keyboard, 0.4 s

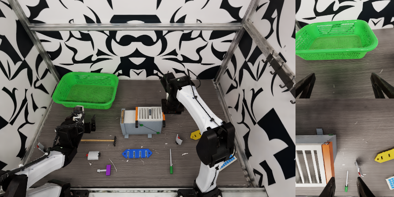R 119 702 457, -1 99 13, 100 0 2, 33. L -319 743 462, 0 31 95, 99 10 -3, 90. Camera 884, 1 79 62, 100 -1 0

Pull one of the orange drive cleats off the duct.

R> a17 r2 s18 k1 q1 x1
